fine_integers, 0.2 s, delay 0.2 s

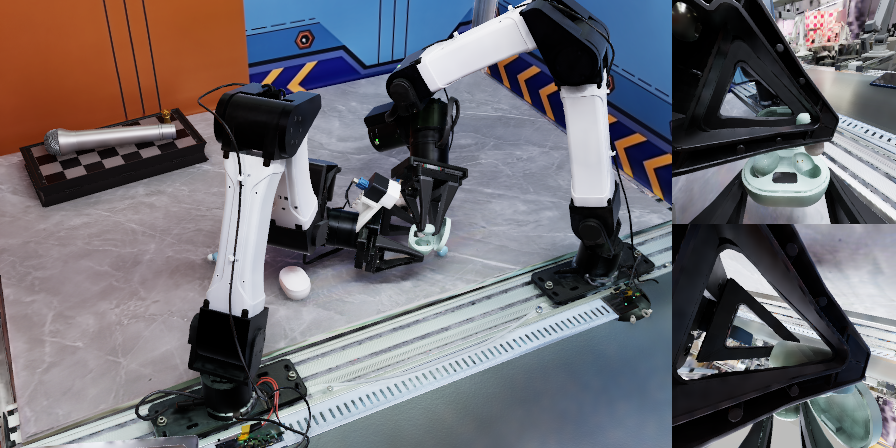R 103 -51 116, -73 39 -56, -22 -91 -35, 19. L 125 -46 67, -57 -82 -8, -81 58 -11, 58. Camera -623 446 790, 71 -34 -61, -42 -91 0
10295,-5058,11616,-24609,726,11632,1935,12491,-4588,6693,7059,-15649,8079,5782

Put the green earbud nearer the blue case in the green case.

10588,-5300,10064,-25209,710,11233,1462,12492,-4588,6694,7062,-15653,8072,4688
